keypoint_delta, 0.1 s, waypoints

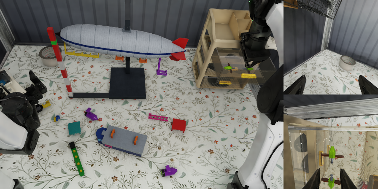R 392 479 552, 25 95 19, 1 20 -98, 31. L -384 544 484, -47 -3 88, 87 -19 46, 88. Camera 696, 4 78 63, 100 -5 0

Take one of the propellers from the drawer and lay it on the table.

R497508507503503487503497495 L500500500
